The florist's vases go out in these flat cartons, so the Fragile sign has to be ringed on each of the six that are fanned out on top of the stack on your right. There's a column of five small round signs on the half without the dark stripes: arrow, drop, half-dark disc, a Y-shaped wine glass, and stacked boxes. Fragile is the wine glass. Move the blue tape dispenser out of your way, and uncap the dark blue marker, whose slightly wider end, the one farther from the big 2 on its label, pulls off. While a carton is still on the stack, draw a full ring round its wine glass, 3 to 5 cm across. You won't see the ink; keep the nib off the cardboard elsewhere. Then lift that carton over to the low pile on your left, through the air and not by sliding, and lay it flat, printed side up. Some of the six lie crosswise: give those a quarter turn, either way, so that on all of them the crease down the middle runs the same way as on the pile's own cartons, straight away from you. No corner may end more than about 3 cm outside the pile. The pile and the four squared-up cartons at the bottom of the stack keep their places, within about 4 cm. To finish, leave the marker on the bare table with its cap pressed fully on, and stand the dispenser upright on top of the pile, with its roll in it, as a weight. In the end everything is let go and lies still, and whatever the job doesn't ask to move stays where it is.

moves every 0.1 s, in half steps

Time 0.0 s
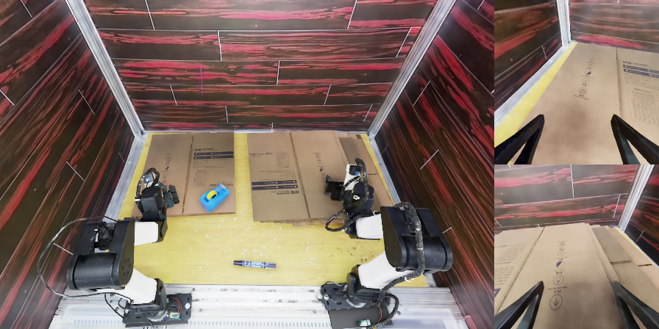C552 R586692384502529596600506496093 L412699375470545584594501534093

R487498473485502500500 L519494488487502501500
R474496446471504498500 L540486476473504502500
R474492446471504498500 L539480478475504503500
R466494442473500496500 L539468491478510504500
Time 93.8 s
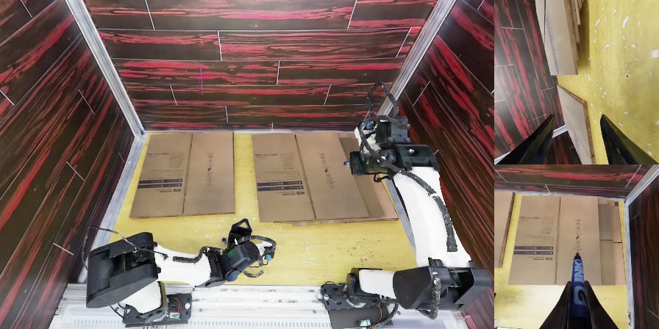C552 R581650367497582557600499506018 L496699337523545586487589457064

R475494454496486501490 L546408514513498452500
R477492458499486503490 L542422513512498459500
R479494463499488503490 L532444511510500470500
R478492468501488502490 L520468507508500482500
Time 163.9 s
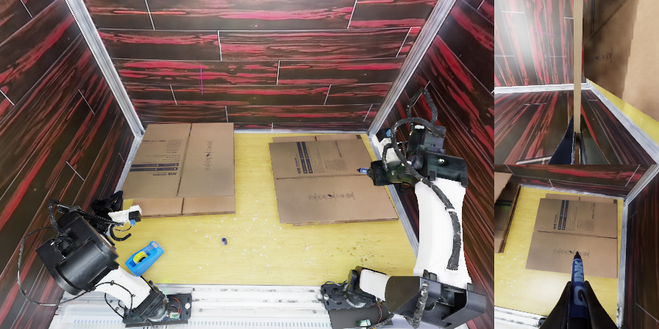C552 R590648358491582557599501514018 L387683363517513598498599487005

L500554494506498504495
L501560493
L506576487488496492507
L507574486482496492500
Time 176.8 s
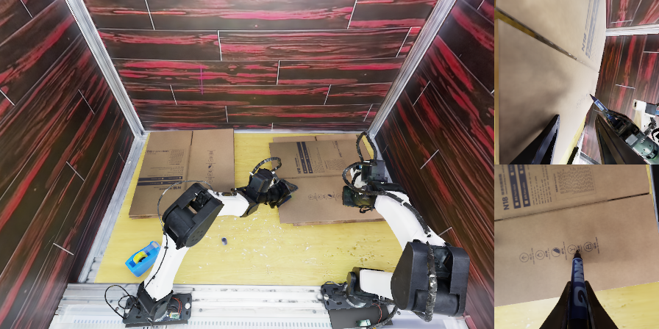C552 R590694362504590543599501488018 L543702374584543534540410516050

R516504524491504499490 L491528495492498507500
R504504522491500499490 L491528495492498507500
R496504521491498499490 L490528496492498507500
R486504514494494500490 L491528493492498507500
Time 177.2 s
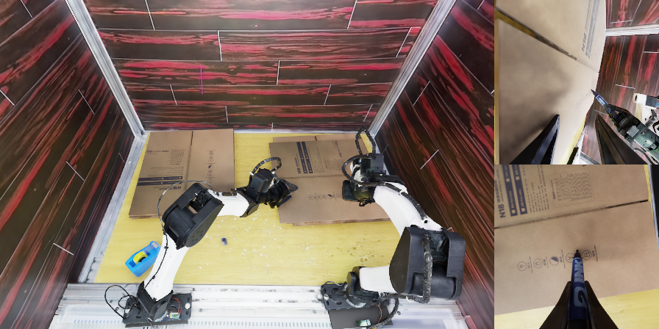C552 R591694367505591542599500488018 L543702374584543534540410516050

R476504510494492500490 L491528493492498507500
R469504504494490502490 L491528495492498507500
R463504500494488502490 L491528495492498507500
R463504489495488504490 L491528493492498507500
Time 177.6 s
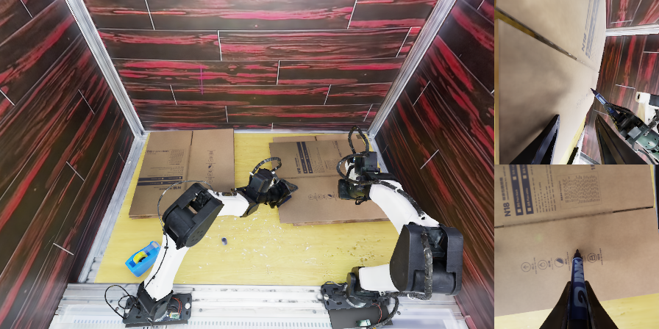C552 R587694368505591542600498492018 L543702374584543534540410516050

R464504480495488504490 L491528493492498507500
R472504468498490505490 L491528495492498507500
R477504458498492505490 L490528496492498507500
R484504450498494505490 L490528496492498507500
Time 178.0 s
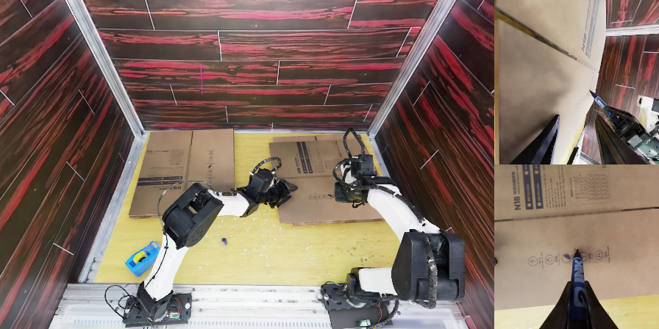C552 R584694365503590543600498496018 L543702374584543534540410516050

R491502450497496503490 L491528493492498507500
R500502452499500503490 L491528493492498507500
R507502454499504503490 L491528493492498507500
R517502463499508503490 L491528495492498507500
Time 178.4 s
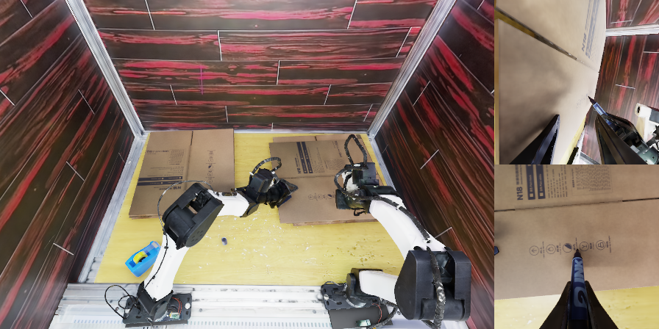C552 R584694360503589545600499496018 L543702374584543534540410516050

R524502469499510503490 L491528493492498507500
R533500480497514503490 L491528493492498507500
R534500489496514501490 L490528496492498507500
R532500500494512502490 L490528496492498507500
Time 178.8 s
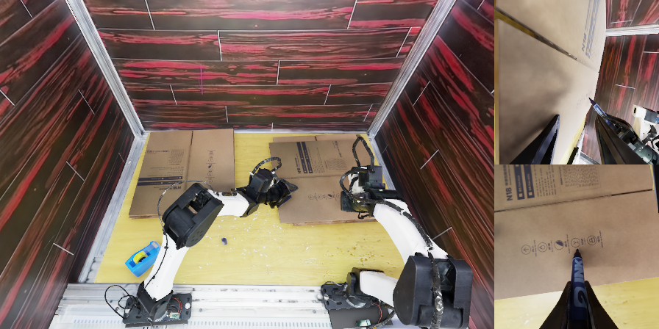C552 R588694358505589545600500490018 L543702374584543534540410516050

R530498510493512503490 L491528493492498507500
R529490523496510501490 L491528493492498507500
R524482529498508501490 L491528493492498507500
R517464521506504498490 L492500497493498505500
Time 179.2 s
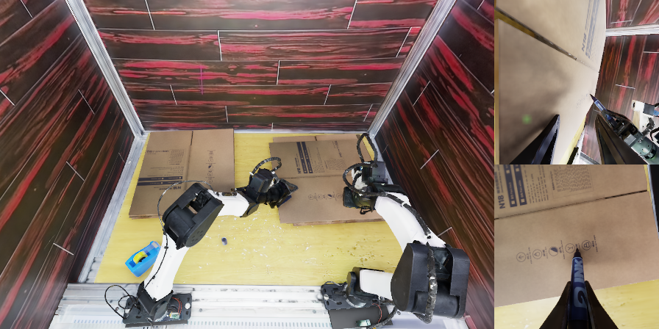C552 R591694361505590543599501487018 L543702374584543534540410516050

R512450514514504497490 L495472498497500503500
R509414505514500497490 L489450504498500501500
R509380501512498497490 L480428510499500498500
R506368498510492498490 L456426520502502495505
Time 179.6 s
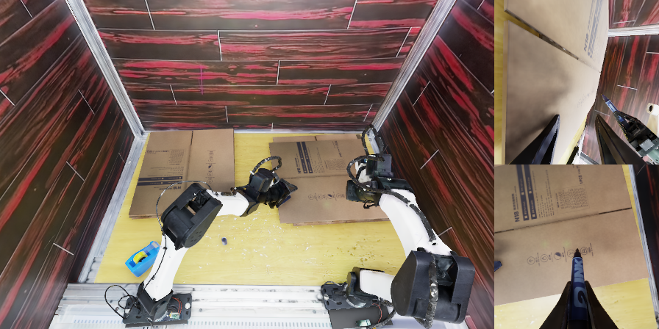C552 R591682364507587549599500487018 L542702374582546534542411518050

R505380485506486500490 L438422529506504489505
R499412470500482500490 L431422536509506486500
R495420465499476503490 L425420543510506483506
R491418467501474502490 L428418542513508480506
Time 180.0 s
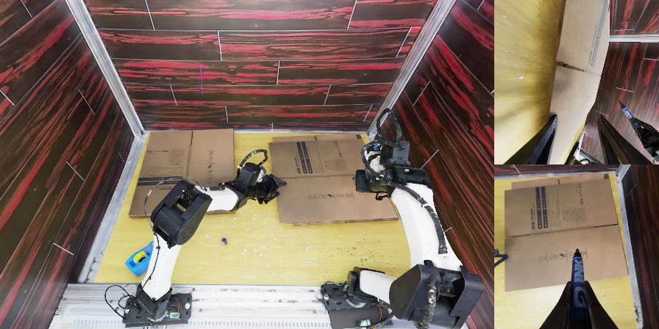C552 R592668363504585552600500494018 L531702378582547533542412520057

R491416471503472501490 L433418537516508481500
R488436475503478501490 L453418527517508483500
R488446475503480501490 L475394525523512476505
R489454477501482504490 L493374525528516472505
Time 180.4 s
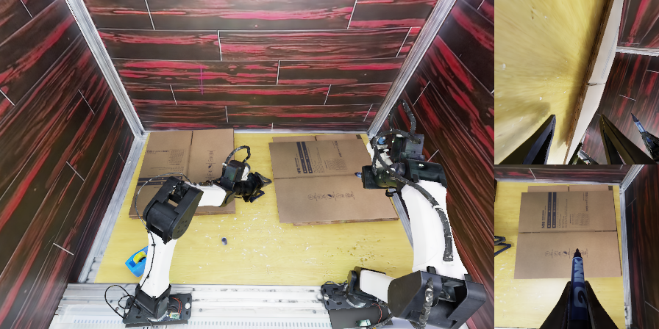C552 R592659361499584554600499503018 L518707382579551533544414527062

R492450480503484503490 L496370521529516471500
R493450483505486502490 L496370523531516470500
R492460486503486503490 L495370526532512472500
R493468488503488501490 L499368524532512472500
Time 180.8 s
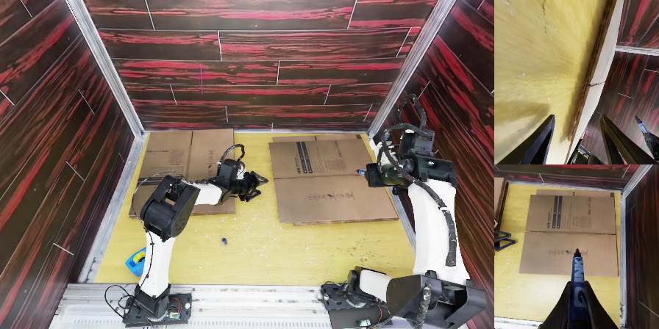C552 R591653360496583555600499509018 L514707383581550531543414527063

R494470490503490501490 L504368522532514472500
R494472490501490502490 L505366524534514471500
R496470491501490504490 L503366525535512473500
R497472493501492504490 L505366524535512473500
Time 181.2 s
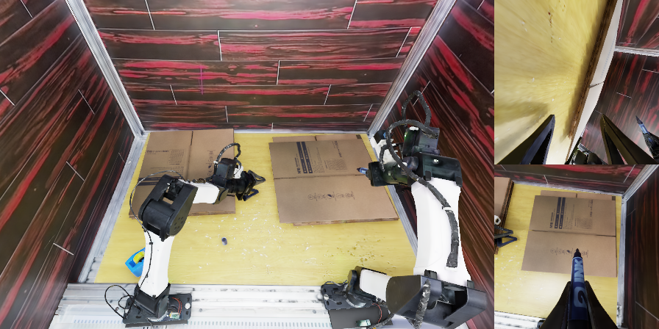C552 R591650359494583555599499512018 L512707384582549531542413527063

R497480493501494504490 L511368522535512473500
R494484491501494504490 L516368519535512473500
R497488493 L517368517535512475500
R498486494 L518368519535512475500
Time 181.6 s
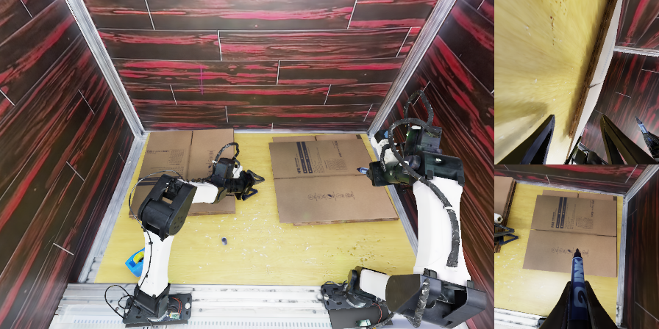C552 R591650359493583555599500514018 L511707384582548530541413527063

R499486496 L518368519535510475500
R497486497 L516372519533510476500
R497488497 L514388520530506479500
R497492497 L511418517525504486500
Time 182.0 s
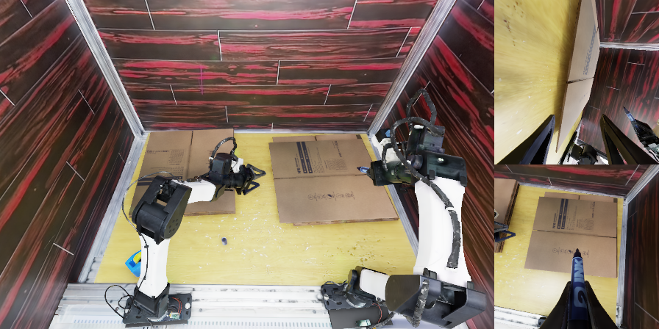C552 R590648358491583556599500515018 L513695386587539531535408517063

R499496498 L510452513516502491500
L506480509507500497500
L502494506
hold
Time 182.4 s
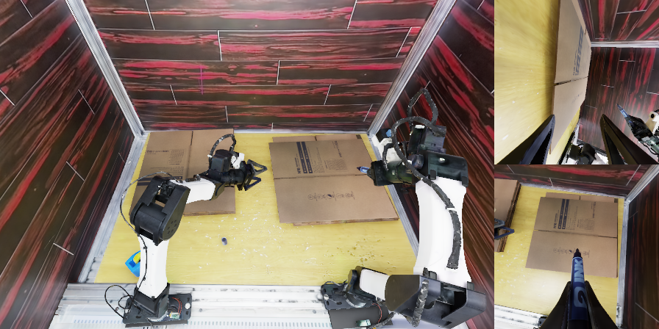C552 R590648358491582556599501515018 L514690387588534532532406512063

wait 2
L500506500
L500506500
L527510491496494506496
L555514482493488509500
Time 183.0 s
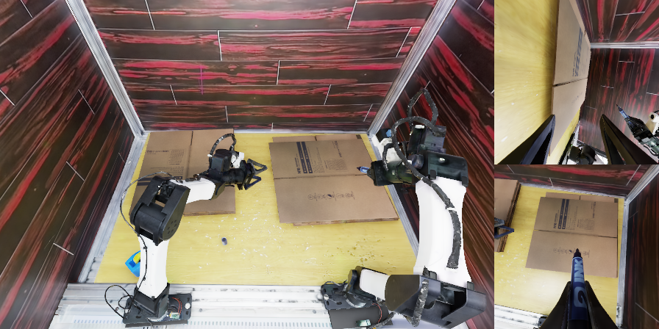C552 R590648358491582556599501515018 L514690387587535534533406512062

L561516480492484512500
L575516468489488511494
L570516470487488512494
L565514474487486512500
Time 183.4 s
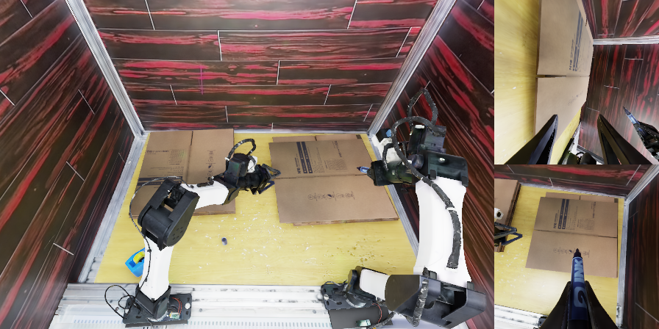C552 R590648358491582556599501515018 L528689382585539535537408513055

L569514473489488511495
L571518467490492508495
L573522467490494508500
L551530477490494508500
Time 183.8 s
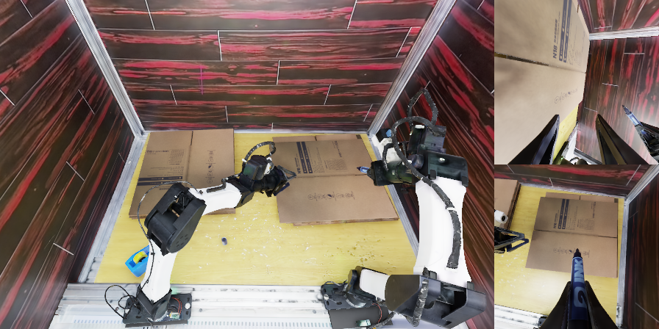C552 R590648358491582556599501515018 L541684376585538536537408512051

R502530510504510499490 L528558489490496508500
R503558518507520497490 L507584497490496508500
R506566519507524497490 L503590497490498506500
R500566517507522497490 L499590498490498506500
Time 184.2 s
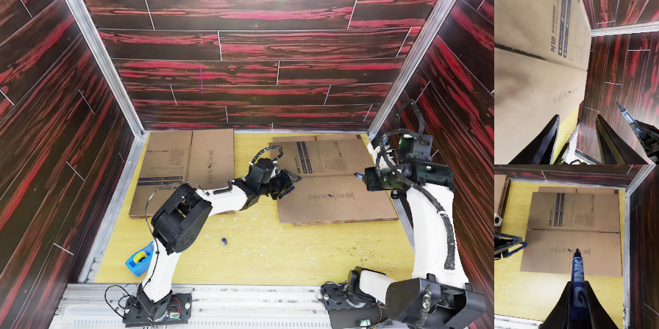C552 R590657359495583555600501508018 L544688375585540535538408512051

R499562518509520496490 L497588497491498506500
R494572511507518497490 L495592493490498506500
R490578506504516499490 L492596490488498507500
R491578506501514497490 L489596489487498510500
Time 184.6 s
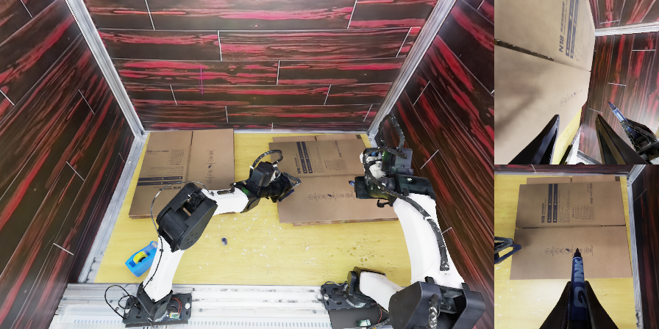C552 R588670359499584554600501502018 L544694375585540535538408512051

R489576504501512497490 L489588489487498510500
R493554505504510499490 L491578488488498509500
R494546500504510499490 L489572489488498509500
R494538500504508499490 L488570487488498509500
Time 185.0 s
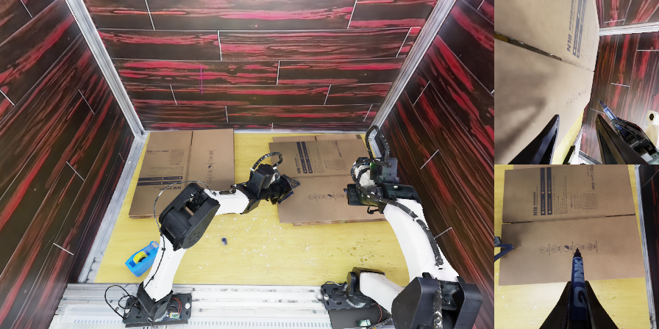C552 R587680358500585552600501498018 L544696375584541534539409513051

R490542497501506497490 L488570487488498509500
R491540495 L488572486487498510500
R494534496499504498490 L488572486487498510500
R497528497 L488570487487498510500
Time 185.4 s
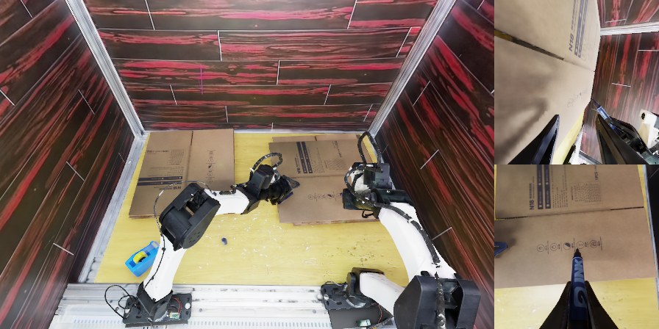C552 R585686357501586551600501497018 L544697375584542534540409514051

R497524497 L488570487487498510500
R494528496499502498490 L488570486487498510500
R495528493 L486570486487498510500
R495528493497502499490 L486570486487498510500
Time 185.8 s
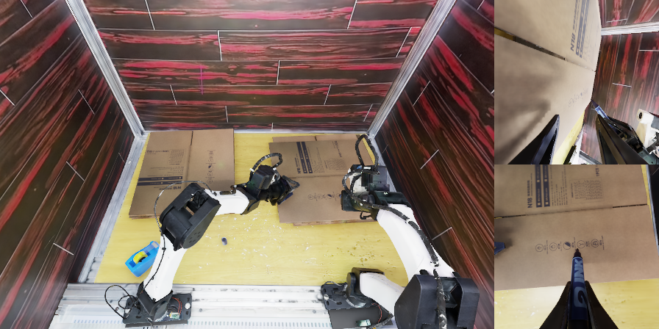C552 R585688357501586551600501496018 L544698374584542534540409514051

R496524495 L488570486487498510500
R496520495 L488568487487496510500
R496518495 L488568487487496510500
R498516494 L487568488487498510500
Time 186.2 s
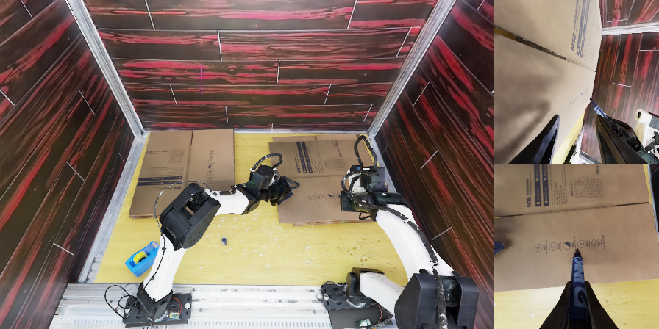C552 R585689357501586551600501496018 L544698374584543534540410514051

R498516494 L487568488487496510500
R498516494 L487560490488498509500
R498514494 L493536494493498505500
R499506498 L491532495494498507500
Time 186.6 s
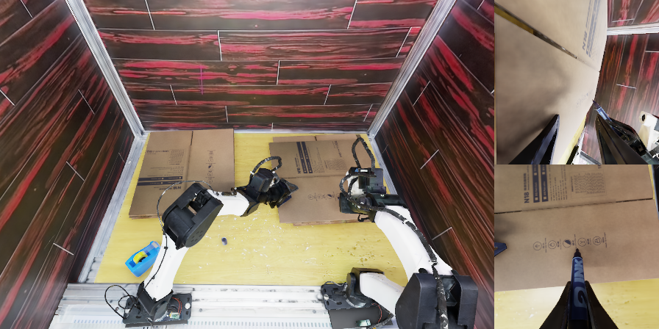C552 R584691356501587550600501496018 L543702374583544533541410516050

L493530492494498507500
L491530493492498507500
L491530495492498507500
L491530495492498507500
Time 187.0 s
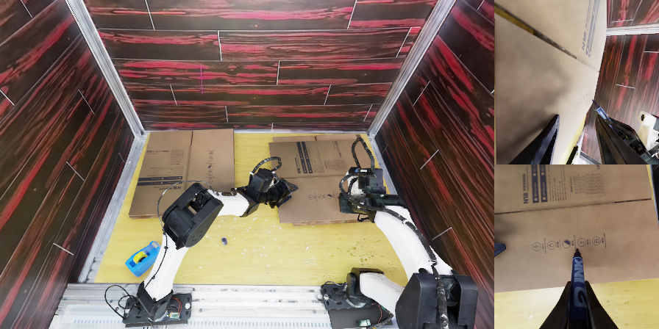C552 R584691356502587550600500495018 L543702374584543534540410517050

L491528495492498507500
L491528495494498507500
L491528495494500507500
L491526495494500507500
L493526494495500509500
L494526491495500509500
L493526494494500507500
L492524497494500507500
L494524496494500507500
L495524493494500507500
L495524493494500507500
L493524494494500507500
L493524494494500507500
L493524494494500507500
L495524493494500507500
L495524493494500507500
L495524493494500507500
R504508499496502500490 L493528494494500507500
R506518500491504499490 L491530493493500509500
R512524497489506500490 L493530492493500509500
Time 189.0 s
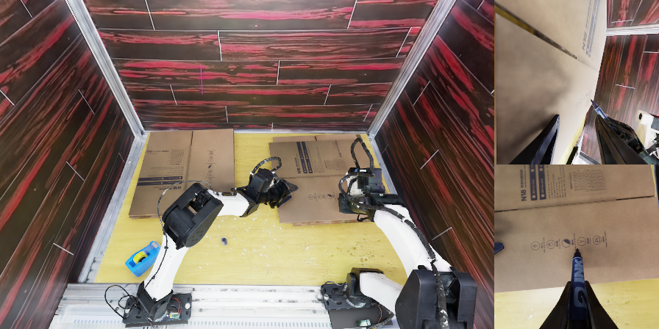C552 R584693356502588548600500495018 L543702374584543534540410517050

R517526493489508500490 L493530492493500509500
R525516497494510500490 L493530492493500509500
R531510496494514500490 L491530493493500509500
R536508505494514500490 L493530492493500509500
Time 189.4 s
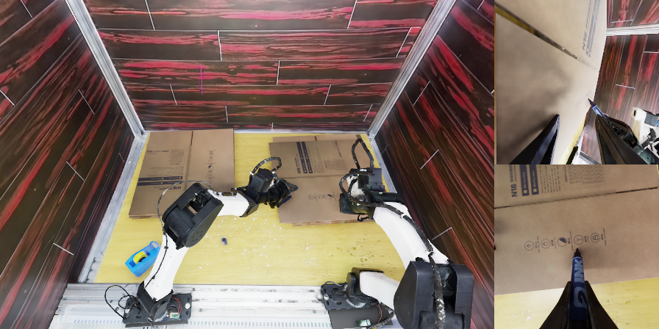C552 R586695356503589545600501492018 L543702374584543534540410517050

R536506509493514499490 L493530492493500509500
R535504518491512499490 L493530492493500509500
R530504522491510499490 L491530493493500509500
R522502528493508499490 L491530493493500509500
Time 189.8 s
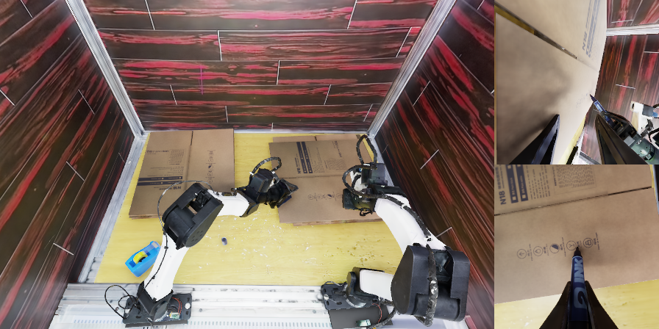C552 R590695360504590543599501488018 L543702374584543534540410517050

R514502529493504499490 L493530492493500509500
R504500526493500499490 L493530492493500509500
R496500527496498500490 L493530492493500509500
R487500520496494500490 L491530493493500509500
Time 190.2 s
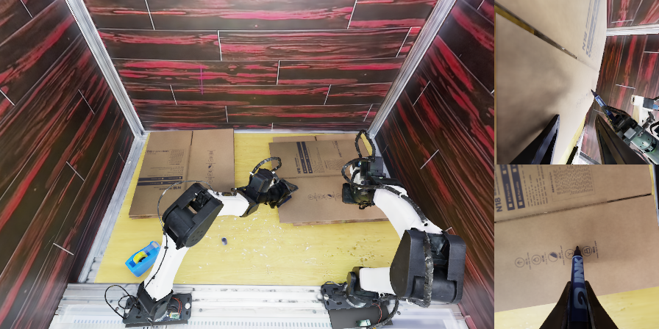C552 R590695365505591541599500488018 L543702374584543534540410517050

R478500515496492500490 L491530493493500509500
R471500509497490499490 L493530492493500509500
R468500502498490501490 L493530492493500509500
R469500493499490503490 L493530492493500509500
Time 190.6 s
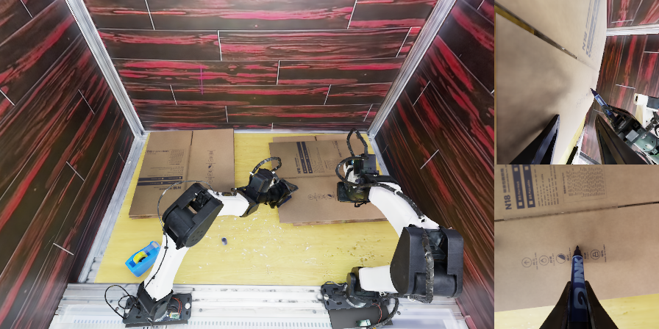C552 R586695366503591541600499494018 L543702374584543534540410517050

R474498484499492503490 L491530493493500509500
R479500474501494502490 L493530492493500509500
R481500464501494502490 L493530492493500509500
R490500459503496501490 L493530492493500509500
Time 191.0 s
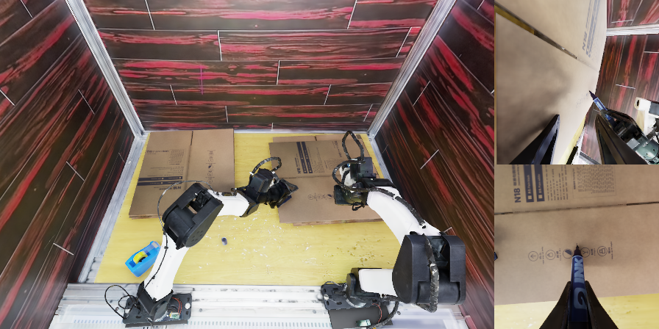C552 R583695363502591542600499497018 L543702374584543534540410517050

R496498458503500503490 L491530495493500509500
R505498459505504502490 L491530495493500509500
R513498462505506502490 L493530492493500509500
R520500470503510501490 L493530492493500509500
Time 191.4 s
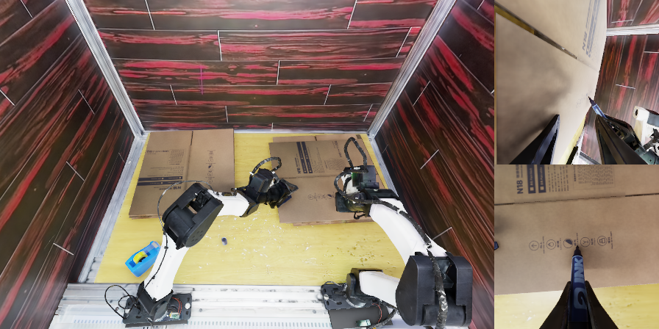C552 R583695357502590544600499497018 L543702374584543534540410517050

R528500478501512502490 L493530492493500509500
R532502489499514503490 L491530493493500509500
R535502495499516503490 L493530492493500509500
R532500504496512501490 L493530492493500509500
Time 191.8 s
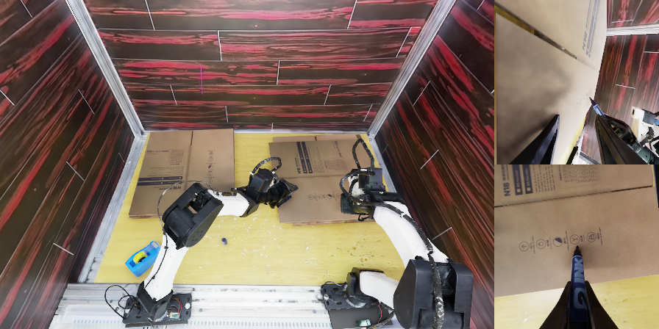C552 R588695356505589544600499490018 L543702374584543534540410517050

R529500514496512501490 L493530492493500509500
R523490525499508503490 L491530495493500509500
R520480533501506502490 L491530493493500509500
R515466526509504501490 L496502495496500506500
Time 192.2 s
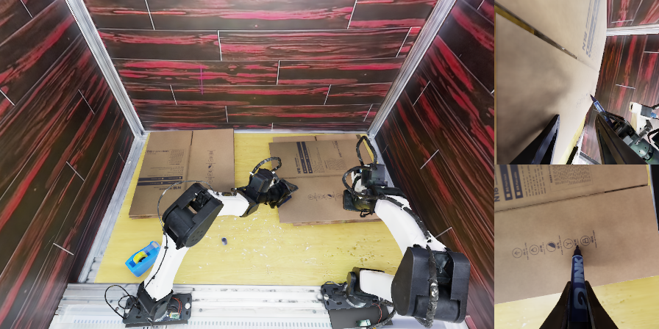C552 R591695359506590543599499487018 L543702374584543534540410517050

R510450520516504498490 L499472496499500503500
R506418510514500499490 L490450502500500500500
R507384506513498499490 L482430509502500499500
R505372502511492500490 L460426518505502496505
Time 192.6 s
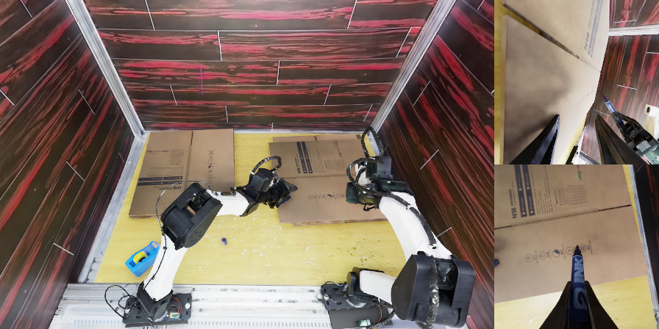C552 R591683362507587549599499487018 L542702373582546533542411519051

R504384488509486501490 L438422533507504491505
R498416473501482502490 L431422538512504487500
R494424470499478503490 L426420542515506483506
R493422471501474502490 L430418541519508482506
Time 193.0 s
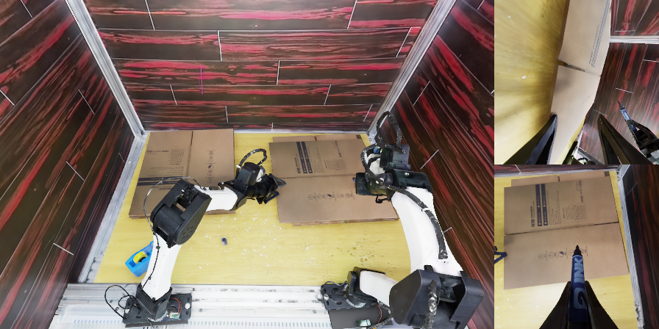C552 R592668361504585552600499494018 L530702378582547532541412522057

R494420474504474500490 L436418539521508483500
R491440478503478501490 L456418530521508483500
R490450480503480501490 L478394526528512478505
R490456480501482504490 L495376526533516474505
